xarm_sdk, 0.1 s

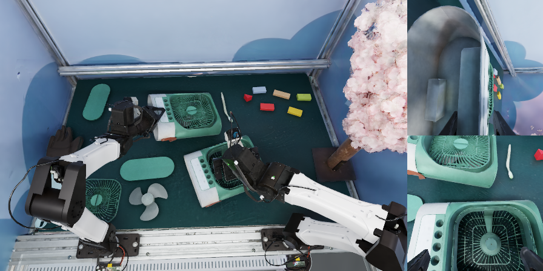R 233 -100 169, 68 25 -69, 29 -95 -5, 95. L 430 139 145, 71 -54 -45, 17 -49 86, 38. Camera -106 -4 894, 50 -2 -86, -4 -100 0
right.set_servo_cartesian([232.6, -100.5, 169.5, -176.0, -46.4, 14.3])
right.set_gripper_position(844)
left.set_servo_cartesian([430.0, 138.8, 145.2, 117.5, -14.8, 45.4])
left.set_gripper_position(336)

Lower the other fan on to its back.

right.set_servo_cartesian([232.5, -100.5, 169.3, -176.1, -46.3, 14.4])
right.set_gripper_position(846)
left.set_servo_cartesian([432.0, 160.3, 140.1, 110.7, -17.2, 47.6])
left.set_gripper_position(355)
